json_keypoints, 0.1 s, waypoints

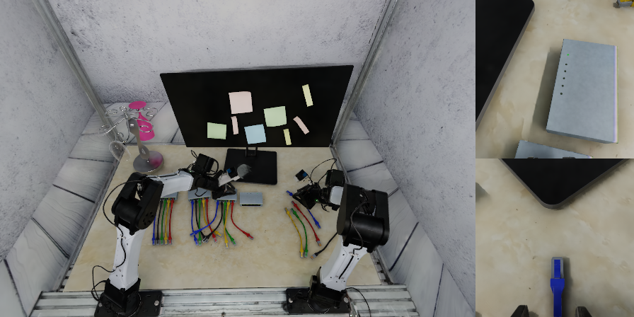R 392 -308 43, 53 51 -68, 69 -72 -1, 29. L 409 -28 55, 12 -77 -63, -99 -16 1, 14. Camera -146 -47 877, 67 -1 -74, -1 -100 -1
{"right": {"points": [328.8, -370.0, 123.8, 375.1, -290.4, 43.0, 409.1, -326.1, 42.5]}, "left": {"points": [395.2, 64.7, 130.6, 392.3, -30.4, 55.4, 426.1, -24.9, 55.0]}}

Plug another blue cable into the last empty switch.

{"right": {"points": [326.9, -368.4, 124.0, 372.5, -288.4, 43.1, 407.5, -324.7, 42.5]}, "left": {"points": [396.4, 65.0, 130.1, 392.5, -30.3, 55.3, 426.3, -25.2, 54.8]}}
